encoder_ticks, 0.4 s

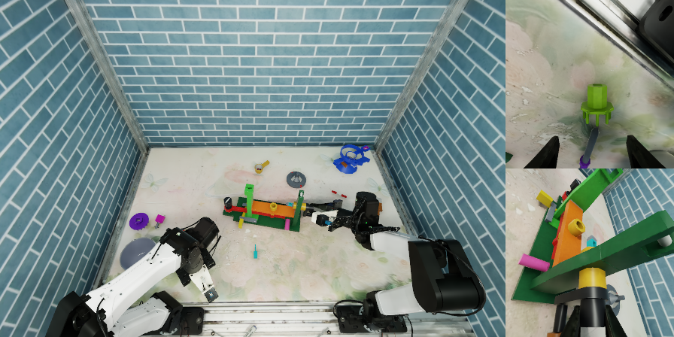R joints 3 83 27 25 -48 -76, 328 -162 127, 53 78 -34, 67 -13 73, 22. L joints -34 61 37 -64 -3 111, 130 227 79, 6 1 -100, -58 81 -3, 64. Camera -126 62 903, 64 -1 -77, -1 -100 1
2081,2997,2359,2328,1498,1179,22,1665,2742,2474,1321,2018,3308,64

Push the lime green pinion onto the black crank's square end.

2081,2997,2359,2328,1498,1179,9,1665,2748,2474,1306,2018,3308,65
